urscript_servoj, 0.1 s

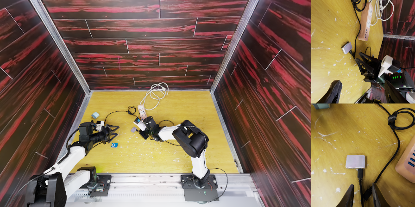R joints 45 111 54 16 -8 -8, 317 51 40, 42 62 -66, 83 -55 2, 30. L joints 3 58 20 -1 46 -59, 264 195 126, 56 -69 -45, 28 -35 89, 67. Camera -128 -64 891, 63 1 -78, 0 -100 -1
servoj([0.7818, 1.9403, 0.9381, 0.2718, -0.1365, -0.1410]) # right
rq_move(174) # right
servoj([0.0533, 1.0132, 0.3563, -0.0200, 0.8080, -1.0349]) # left
rq_move(73) # left

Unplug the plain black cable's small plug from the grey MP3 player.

servoj([0.7881, 1.9333, 0.9428, 0.2864, -0.1475, -0.1191]) # right
rq_move(173) # right
servoj([0.0502, 1.0069, 0.3540, -0.0184, 0.8040, -1.0311]) # left
rq_move(72) # left
